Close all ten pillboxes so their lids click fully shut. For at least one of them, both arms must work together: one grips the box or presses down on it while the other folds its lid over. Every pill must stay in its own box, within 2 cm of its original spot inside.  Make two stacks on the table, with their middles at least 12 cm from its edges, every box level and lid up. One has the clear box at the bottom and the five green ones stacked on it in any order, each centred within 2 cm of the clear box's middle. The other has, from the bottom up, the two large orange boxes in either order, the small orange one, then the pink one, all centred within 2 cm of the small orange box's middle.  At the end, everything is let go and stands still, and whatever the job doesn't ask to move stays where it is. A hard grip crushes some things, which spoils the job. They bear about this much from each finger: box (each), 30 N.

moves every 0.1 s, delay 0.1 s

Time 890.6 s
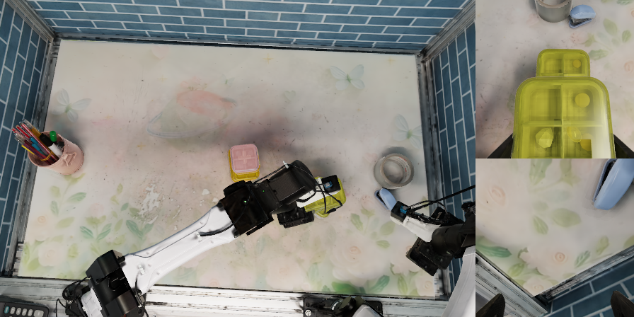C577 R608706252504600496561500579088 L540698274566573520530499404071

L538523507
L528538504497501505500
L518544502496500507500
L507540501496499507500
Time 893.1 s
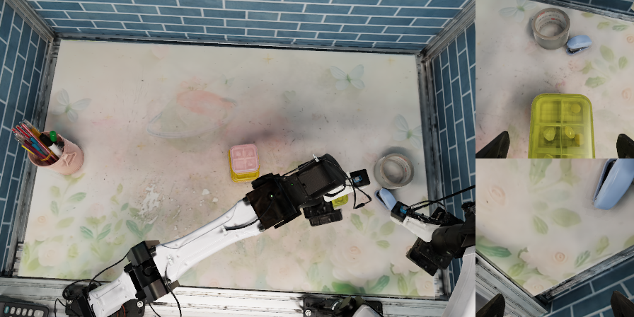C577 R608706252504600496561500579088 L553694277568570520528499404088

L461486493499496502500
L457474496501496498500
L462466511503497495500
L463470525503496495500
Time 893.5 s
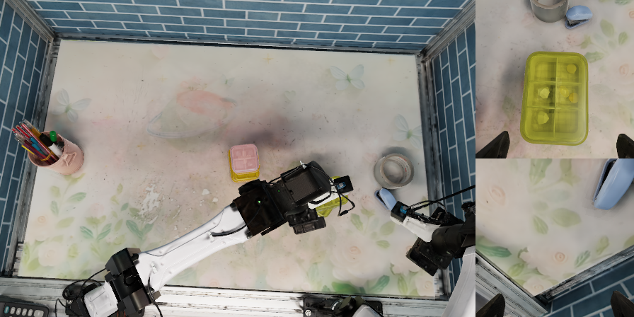C577 R608706252504600496561500579088 L542696273562576519531498405088

L473479526503497496500
L476491528501498498500
L480494527501499498500
L485492520
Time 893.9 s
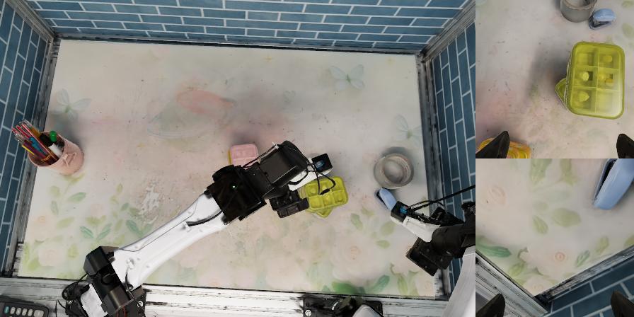C577 R608706252504600496561500579088 L533692284562575525539499408088

L491497525501499498500
L496502529501498498500
L505508530501498498500
L509516528500498500500
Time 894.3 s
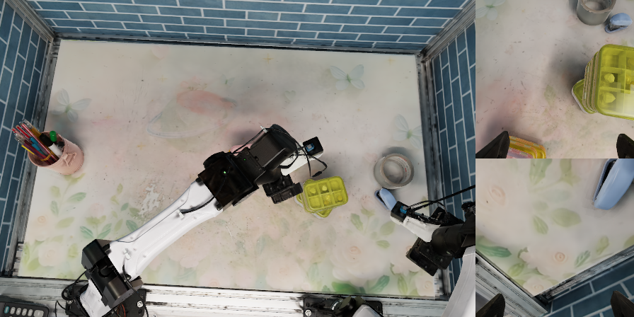C577 R608706252504600496561500579088 L530691291562574528543499410088

L511519522499498500500
L509514516
L506509512
L505505511
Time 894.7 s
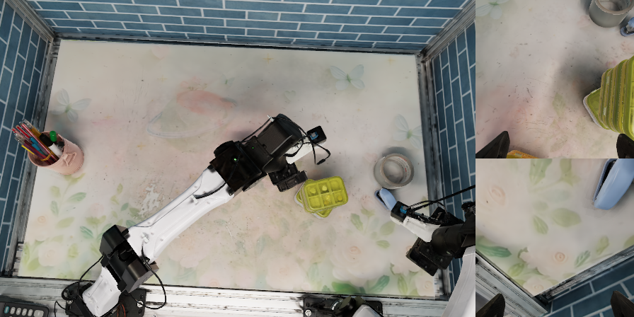C577 R608706252504600496561500579088 L534697298561574529544499410088

L505504510500499500500
L504507509
L503509508
L501510506499499501500
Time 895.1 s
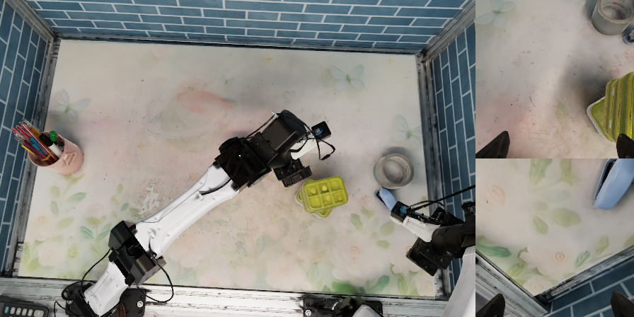C577 R608706252504600496561500579088 L537698300562573530545499410088

L501510506
L500508506
L500506505
L499504504
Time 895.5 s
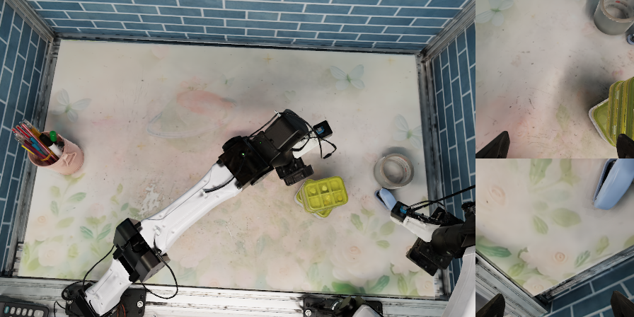C577 R608706252504600496561500579088 L538700301561573530545499411088

L498503504
L498502503
L497504503
L497503503
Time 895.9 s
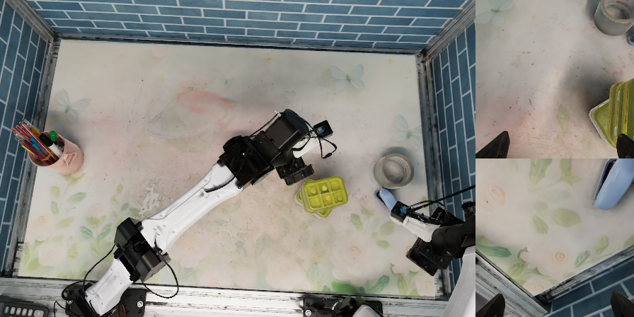C577 R608706252504600496561500579088 L538700302562573530545499411088

L498503503
L498502502
hold
hold
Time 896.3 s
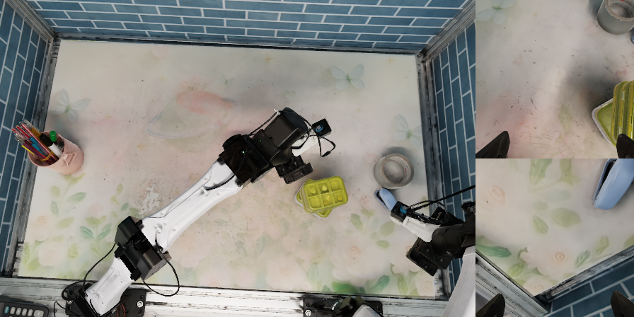C577 R608706252504600496561500579088 L538701303561573530546499411088

hold
hold
hold
hold
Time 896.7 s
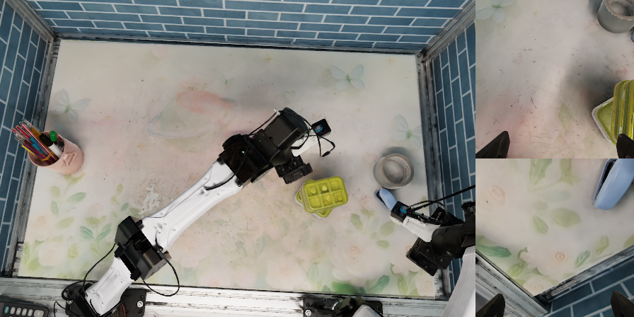C577 R608706252504600496561500579088 L537701302561574530546499411088

hold
hold
hold
hold
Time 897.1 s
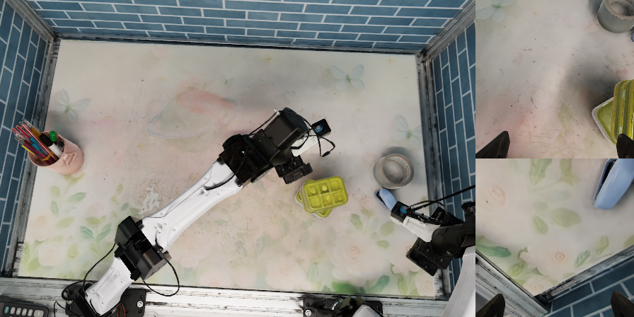C577 R608706252504600496561500579088 L537701302561574530546499411088

hold
hold
hold
hold
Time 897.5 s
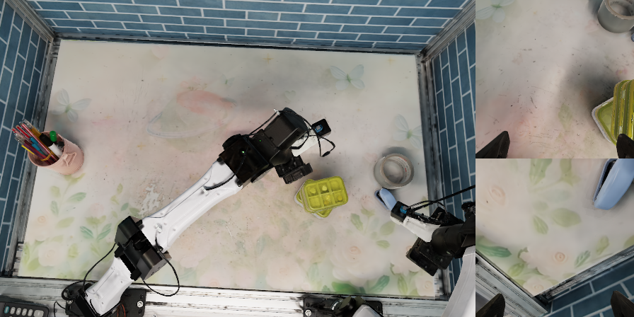C577 R608706252504600496561500579088 L537701302561574530546499411088

done
